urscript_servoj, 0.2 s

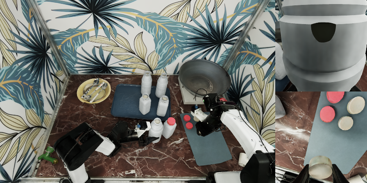R joints 4 79 63 -70 -1 -22, 238 -285 120, 4 2 -100, 44 -90 0, 38. L joints -43 101 27 68 36 6, 229 -40 129, 20 -98 -9, -98 -20 -2, 59. Camera -97 51 884, 61 -1 -79, 0 -100 1
servoj([0.0707, 1.3751, 1.0937, -1.2138, -0.0163, -0.3927]) # right
rq_move(148) # right
servoj([-0.7564, 1.7639, 0.4664, 1.1823, 0.6216, 0.1103]) # left
rq_move(91) # left

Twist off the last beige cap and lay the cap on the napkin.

servoj([-0.0296, 1.4895, 1.0629, -1.1035, -0.0088, -0.3811]) # right
rq_move(255) # right
servoj([-0.6592, 1.7104, 0.4677, 1.2563, 0.5807, 0.0997]) # left
rq_move(205) # left
